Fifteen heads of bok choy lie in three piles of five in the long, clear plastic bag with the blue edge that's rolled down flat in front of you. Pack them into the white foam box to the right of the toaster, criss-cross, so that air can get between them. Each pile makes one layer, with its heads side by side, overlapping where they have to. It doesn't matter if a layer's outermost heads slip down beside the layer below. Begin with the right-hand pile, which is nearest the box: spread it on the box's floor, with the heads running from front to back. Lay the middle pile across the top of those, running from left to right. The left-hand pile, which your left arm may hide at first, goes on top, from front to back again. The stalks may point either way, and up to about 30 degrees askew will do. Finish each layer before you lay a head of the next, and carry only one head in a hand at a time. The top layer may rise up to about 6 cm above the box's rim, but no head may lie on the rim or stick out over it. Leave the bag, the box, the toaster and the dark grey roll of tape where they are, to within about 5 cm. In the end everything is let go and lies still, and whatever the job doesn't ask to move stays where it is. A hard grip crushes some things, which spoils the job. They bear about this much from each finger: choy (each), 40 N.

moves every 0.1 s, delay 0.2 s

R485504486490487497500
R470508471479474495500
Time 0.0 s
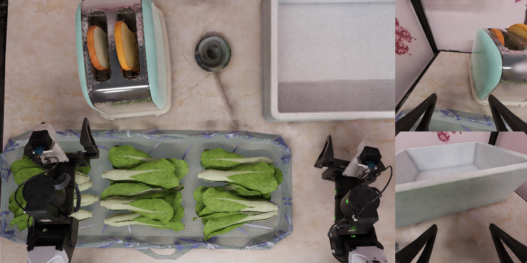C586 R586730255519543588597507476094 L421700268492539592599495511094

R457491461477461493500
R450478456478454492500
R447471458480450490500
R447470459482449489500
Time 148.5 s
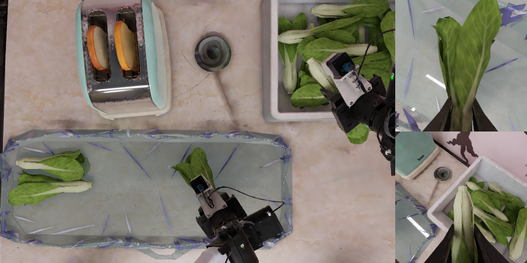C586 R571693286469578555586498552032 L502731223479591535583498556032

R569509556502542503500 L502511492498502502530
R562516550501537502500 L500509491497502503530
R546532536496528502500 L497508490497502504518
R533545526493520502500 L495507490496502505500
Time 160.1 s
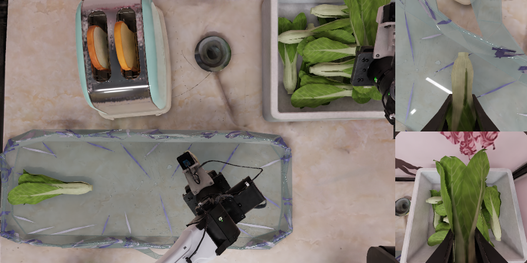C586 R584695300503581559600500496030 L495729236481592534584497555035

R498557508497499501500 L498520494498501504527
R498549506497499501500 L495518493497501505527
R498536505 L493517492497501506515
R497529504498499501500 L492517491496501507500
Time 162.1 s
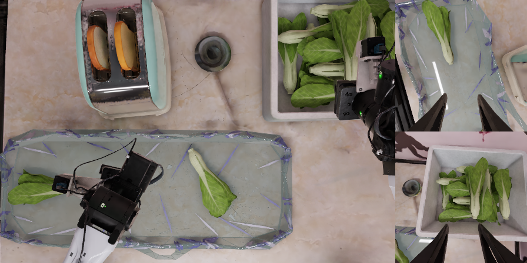C586 R569692276495584554600500508056 L434707230462592509513496599057

R439517444501492501500 L467505488495485501500
R439518445501493501500 L485506490495492501500
R440523446501494502500 L497506491496497501500
R441527446501494502500 L500506491496498501500
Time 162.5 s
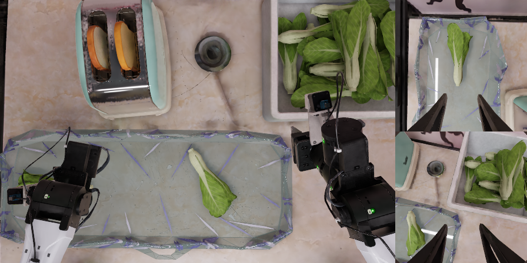C586 R549695254487584553597500523058 L420706228461592500492497600057

R443531446501495502500 L501506492496499501500
R443533445501495501500 L501506492496499501500
R445532447501495501500 L500506492496499501500
R447531448501494501500 L500506493497499501500
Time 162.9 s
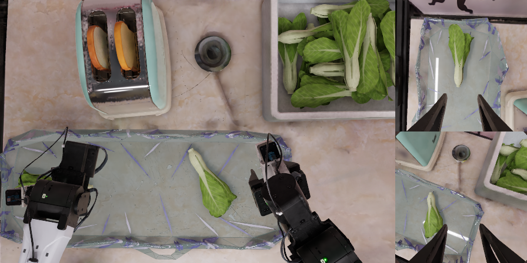C586 R529703234479584551593501536058 L420706228461592499491497600057

R456528455500495500500 L500505496
R464527459499494499500 L501503498
R480520477
R493519490499501497500
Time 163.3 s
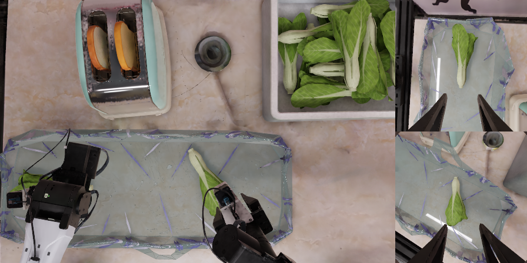C586 R513710216472583548588502548058 L420707226460592497490499600057

R501517499499503497500
R504517500499503496500
R504517500499503496500
R504517499499503496500
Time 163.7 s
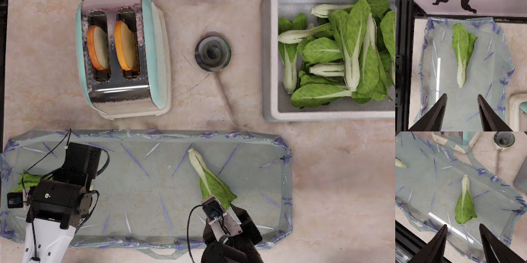C586 R510710213470583547587503550058 L420707226460592497490499600057

R504514499499502496500
R502508499
R499502499
hold
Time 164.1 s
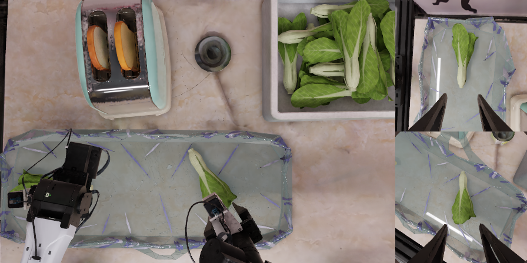C586 R512714213475584547588500547058 L420707226460592496490500600057

hold
hold
hold
hold
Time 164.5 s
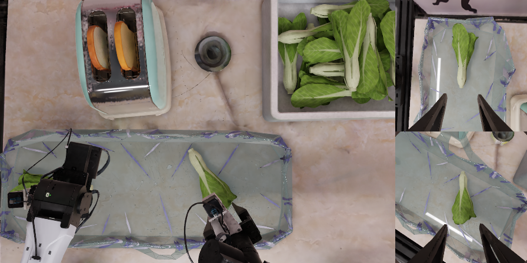C586 R512714213474584548588500547058 L420707226460592496490500600057

R492507512501499502500 L495511507502504500500
R483513524502498504500 L491523514505507499500
R479525536502498504500 L483536515506508499500
R478532543502499504500 L478540518507507499500
R478534541502498504500 L476539517507505500500
R478532537502498504500 L478536517507504500500
